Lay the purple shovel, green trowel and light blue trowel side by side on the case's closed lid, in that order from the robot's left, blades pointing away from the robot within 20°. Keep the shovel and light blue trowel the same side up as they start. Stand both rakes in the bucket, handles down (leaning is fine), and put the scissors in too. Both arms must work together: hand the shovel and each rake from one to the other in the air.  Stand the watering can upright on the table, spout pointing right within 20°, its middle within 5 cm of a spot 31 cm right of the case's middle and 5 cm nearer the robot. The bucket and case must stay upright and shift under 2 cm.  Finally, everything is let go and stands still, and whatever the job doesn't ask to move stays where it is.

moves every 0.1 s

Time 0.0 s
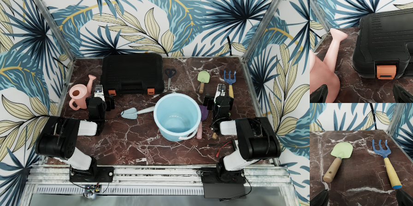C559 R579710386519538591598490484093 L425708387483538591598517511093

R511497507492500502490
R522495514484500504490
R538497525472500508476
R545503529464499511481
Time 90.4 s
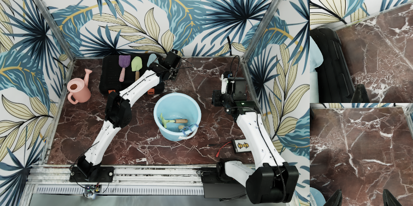C559 R572685370498572569600500502057 L518699421516573566593511465000

L503501498
L502502498
L500503500
L499503500
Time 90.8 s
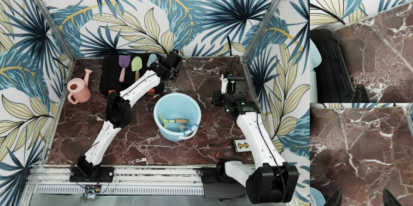C559 R572685370498572569600500502057 L519698420517573566593511464000

L498503501
L499503501
L499503501
L499503501
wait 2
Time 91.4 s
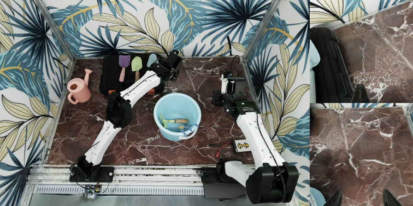C559 R572685370498572569600500502057 L519700420517573566593511464000

L499498501
L499498501
R496493497499492499500 L494483498501504496514
R493486494498484497500 L490467495502509492511
R486475489497471495500 L482442487504516486525
R480464486497460493500 L476406486510521478516
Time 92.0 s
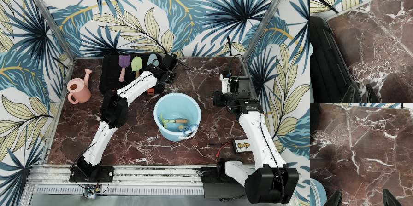C559 R571681369490574567599498517057 L514701415524578558589506455022

R471463483496452492493 L472383483516524473524
R464472478494448491493 L473378478520526472516
R457486474491446491491 L475392466521528475524
R453493470490446491495 L476411456520530479516
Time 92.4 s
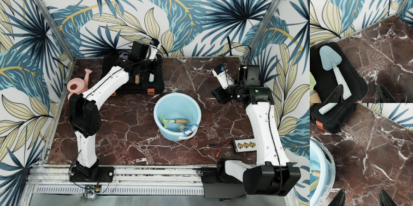C559 R564670366469577556580490559047 L500670410552560561579492439053

R447499469490446492493 L476426446521531482524
R441502468491445492500 L476430438523532483516
R437509468491446492493 L481436427526533483525
R435513468491448492500 L484439420529533483517
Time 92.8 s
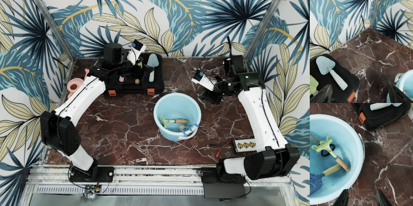C559 R546670360453583529537489592038 L489655393575541552559492420085

R433518469491450492500 L495454412532534485512
R432521471492451492500 L504467408534534486500
R442519475493458494500 L510480419531529489500
R452517479494465495500 L512486430529525490500
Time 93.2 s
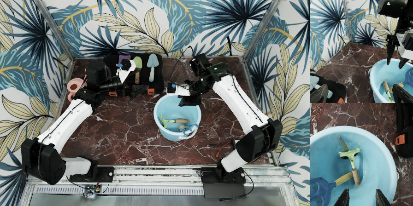C559 R524677354453588501489493599037 L487650369591520536535506407092

R474510484495478497500 L510484455522517493500
R489503488496488498500 L506484473516511495500
R499499490496494499500 L502484486511505496500
R500498492496496499500 L501488488508503497500
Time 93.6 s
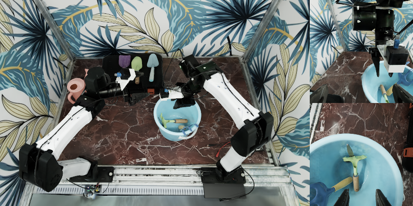C559 R519679353455589495476493597037 L489648363595513529527516405092

R500499492495497499500 L500491489506503498500
R500499493495498499500 L500493489505503498500
R500501493495499499500 L500494491504502498500
R500502494496499500500 L500496494502501499500
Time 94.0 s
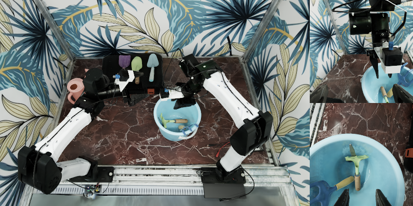C559 R520678352456589492474496597037 L489646360596510527525520405092

R499501496 L500499497
R499500498
hold
hold
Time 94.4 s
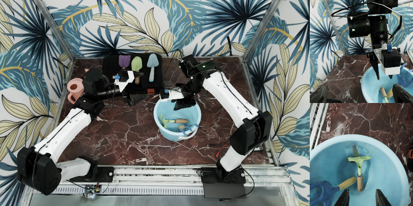C559 R520678351456589490474498596037 L489646360596509527525521405092

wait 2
R499507501
R499515501502501500500
R498528500503502500500
R498537499504503501500
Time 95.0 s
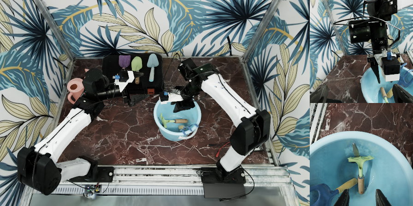C559 R520685350456589488473500596037 L489646360596510527525521405092

R497536501507503502500
R496533506509504503500
R495528509509504503500
R496527510509504502500
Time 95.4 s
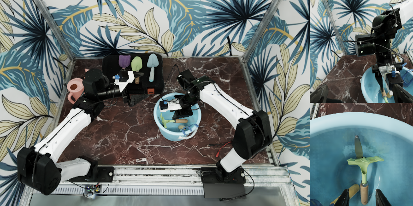C559 R519698348455589490475499597037 L489646360596510527525520405092

R497524509508503501500
R499522508507503501500
R499520507506503501500
R500521507505503501500
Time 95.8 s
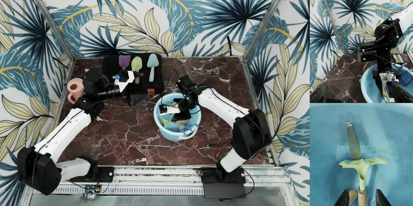C559 R518705349454589492475496597037 L489646360596510527525520405092

R501520506505502500500
R501520505504502500500
R501520505503502499500
R502521504502502499500
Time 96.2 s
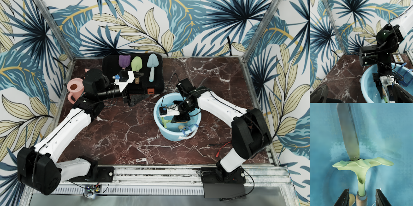C559 R518710349453588494476493597037 L489646360596510527525520405092

R503522503502502498500
R503522502502502498500
R503519503502502498500
R503517503502502498500
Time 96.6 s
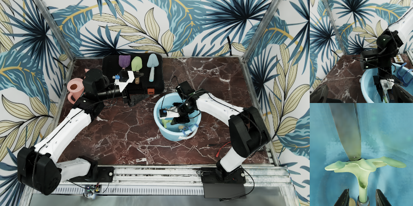C559 R518714349453588494476493597037 L489646360596510527525520405092

R503513503502502498500
R504511501501502498500
R504509501501502498500
R504509500501502498500
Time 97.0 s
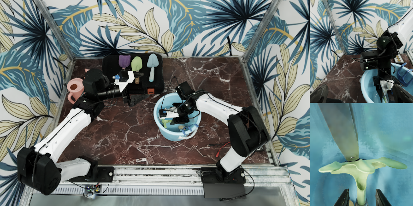C559 R518715350453588495476493597037 L489646360596510527525520405092

R504509500500502498500
R505509500500502498500
R504507500500502498500
R503505501
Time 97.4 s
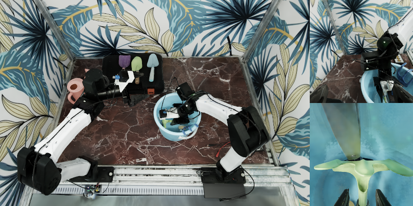C559 R518716349453588495476493597037 L489646360596510527525520405092

R503504501
R503504501
R503504501
R503504501
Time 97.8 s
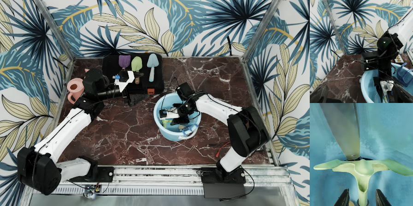C559 R518716349453588495477493597037 L489646360596510527525520405092

R503504501
R503504501
R503504501
R503504501
R503504501
R503504501
R504506501
R504507501501501498500
R505509501501501497500
R505511501501501497500
R505510501501501497500
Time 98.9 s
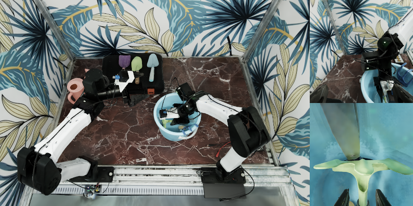C559 R518716349452588496477492597037 L489646360596510527525520405092

R505510501501500497500
R505510501501500496500
R505510501501500496500
R505510501501500496463
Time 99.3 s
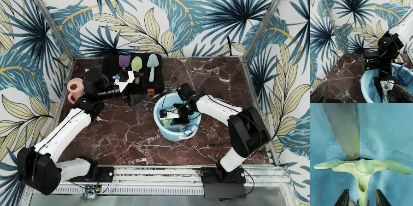C559 R518716350452588496477492597027 L489646360596510527525520405092

R505510501501500496463
R505510500500500496485
R503506498
R503506497498500498500
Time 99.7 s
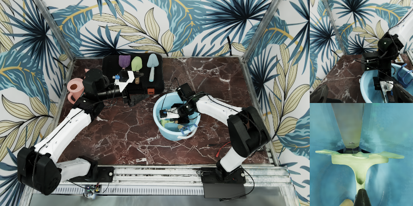C559 R518717351453588498478490597000 L489646360596510527525520405092

R503506497498500498500
R503506497498500498500
R503506497498500498500
R503501496498500498500
R503496496498500498500
R502488496498500498500
R501479497
R500470497
R495459499
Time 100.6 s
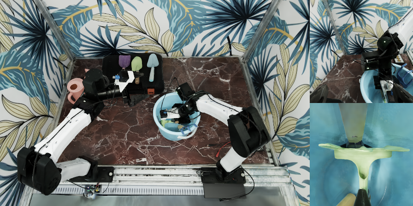C559 R520716350458591497478493597000 L489646360596510527525520405092

R493448499501499503500
R493441497501499503500
R493432495501499504500
R493427493500499504500
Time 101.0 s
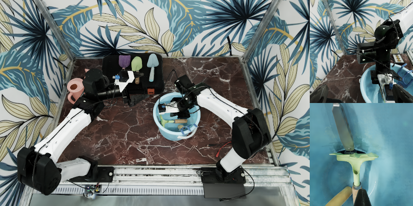C559 R518703352458591498477491597000 L489646360596510527525520405092

R495426490499500503500
R496427487498500503500
R498428490498500503500
R499429495498500504500
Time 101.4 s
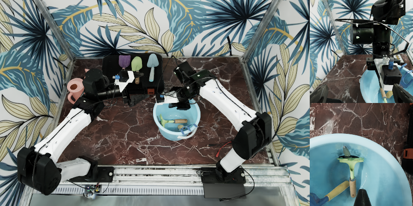C559 R516683354456590501478488597000 L489646360596510527525520405092

R498429511500500506500
R497432523500501508500
R494440525504501515500
R490448520509501522500
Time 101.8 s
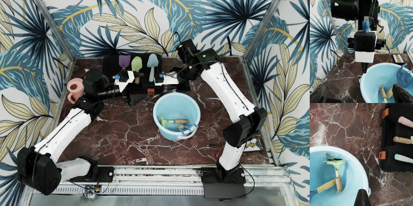C559 R514666366450586508483481597000 L489646360596510527525520405092

R486463502512499525500
R481468496516499529500
R483466493515499525500
R485460498514499520500
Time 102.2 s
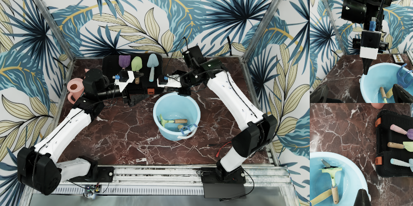C559 R512667365438577515489472595000 L489646360596510527525520405092

R486459502511498516500
R489469498507497511500
R493474494504497509500
R494475492503497508500
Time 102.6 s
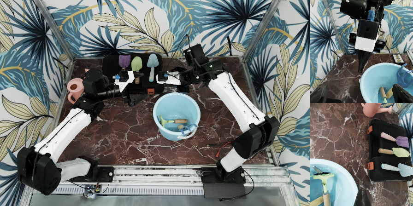C559 R510663367434572519491466594000 L489646360596510527525520405092

R495477492503497507500
R497480494503498505500
R498486497502499503500
R499492500
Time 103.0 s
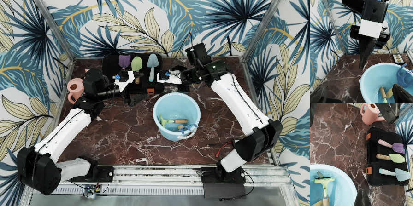C559 R509658365430568520491464593000 L489646360596510527525520405092

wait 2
R501503500
R501503500
R501503500
R501503500
R501503500
R501503500
R501502500
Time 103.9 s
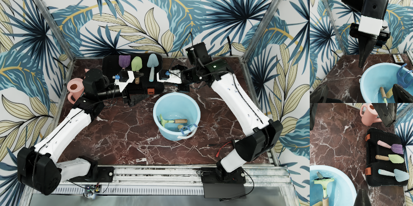C559 R509657365429568520491463593000 L489646360596510527525520405092

R501502501
R500502501
R500502501
hold
R507513503498499493514
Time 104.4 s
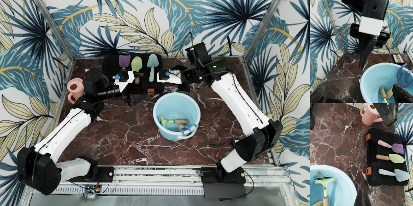C559 R509658365430569520491464593001 L489646360596510527525520405092

R513525505494498487512
R521544499491496479527
R527561491488495473518
R529569472488495474511
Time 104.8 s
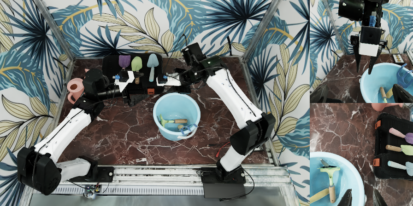C559 R513668365442581512483474595030 L489646360596510527525520405092

R527572458489495477500
R522569458492496483500
R514554468498496490500
R506542488504498497500
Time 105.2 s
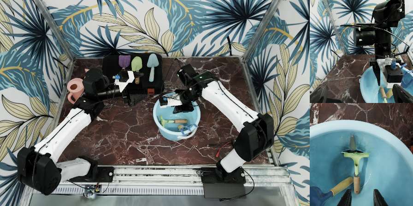C559 R520690351458591498476491597031 L489646360596510527525520405092

R502540500505499500500
R499537505505499501500
R498533506504499501500
R498528506504499501500
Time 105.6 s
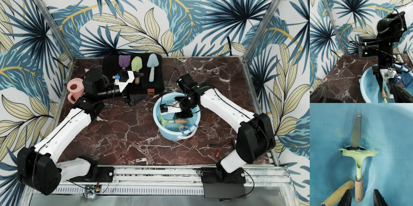C559 R521701351459591500476489596031 L489646360596510527525520405092

R498528504503499501500
R499529502
R500530501
R500528500
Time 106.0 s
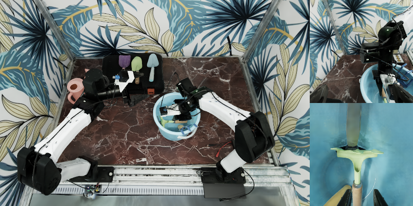C559 R520708351458591502476486596031 L489646360596510527525520405092

R500526500
R500524499
R500524499
R501524498
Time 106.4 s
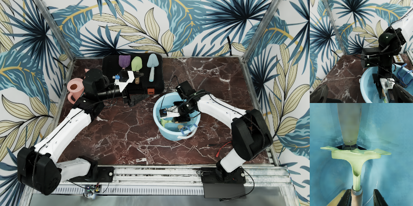C559 R520714352458591503476485596031 L489646360596510527525520405092

R501524497
R501523497
R501523497
R501521496
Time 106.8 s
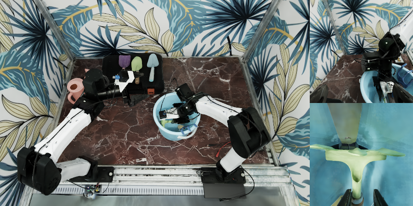C559 R519718352457590503476485596031 L489646360596510527525520405092

R502520496
R502518495
R503518495
R504518494498499498500
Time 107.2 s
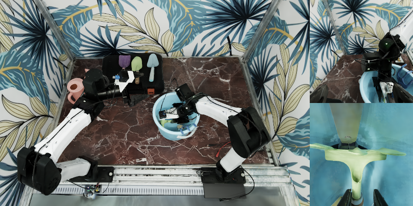C559 R519718353456590504476484596031 L489646360596510527525520405092

R504518494498499497500
R505518494498499497500
R505518494498499497500
R505518494498499497500
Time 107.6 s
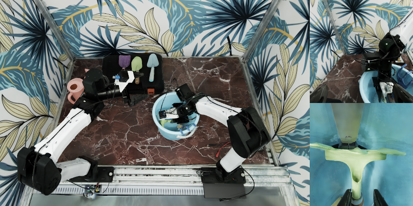C559 R518718353456590504476483596031 L489646360596510527525520405092

R506518493497499497500
R506518493497500496500
R507518493497500496500
R507518493497500496500
R507518493497499496500
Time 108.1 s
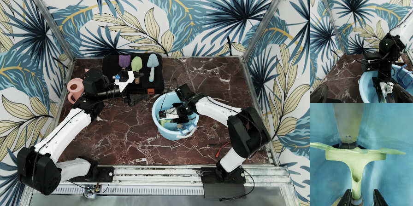C559 R518718353455589505476483595031 L489646360596510527525520405092

R507518493497499496500
R500500500500500500500
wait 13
R501497499
R501494499
R501487498
R502481497
R501473497499500503505
R500468496498500505505
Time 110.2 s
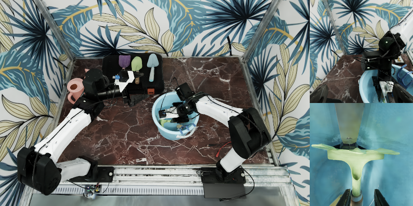C559 R518716353455589504476483596035 L489646360596510527525520405092

R497466494495499508507
R495468491493499511505
R491475487490499514506
R488480483488498516500
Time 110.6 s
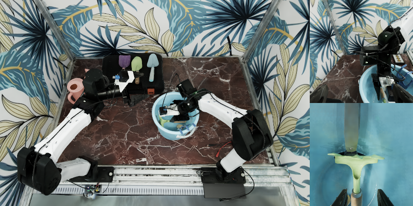C559 R516710352448586500476486596042 L489646360596510527525520405092

R484483481487498518505
R482486479486498519500
R484490480487499518500
R486493481487499516500
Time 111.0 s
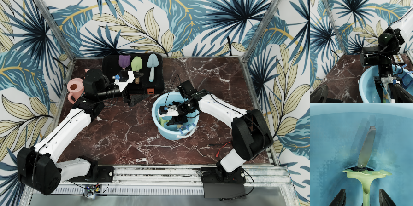C559 R512708346437577490476494597046 L489646360596510527525520405092

R490493488491500512500
R493492493494500509500
R496494495496500506500
R499495495497500504500
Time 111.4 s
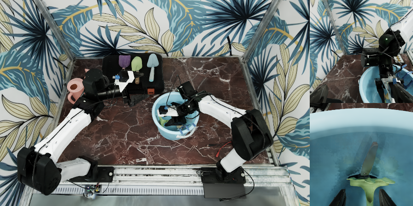C559 R510707345432572487477496597046 L489646360596510527525520405092

R500496495497500503500
R500497495497500503500
R500497496498500503500
R501497498
